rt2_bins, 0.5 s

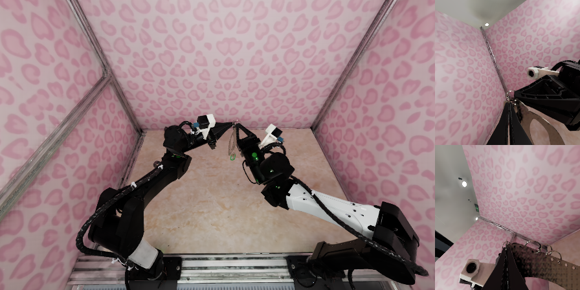R 361 -14 401, 88 37 31, 38 -14 -91, 2. L 376 20 398, 27 -93 26, -88 -35 -33, 2. Camera -49 60 800, 64 0 -77, -1 -100 -1

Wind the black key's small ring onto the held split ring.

0 128 129 126 177 146 149 255 129 128 128 113 122 124 255
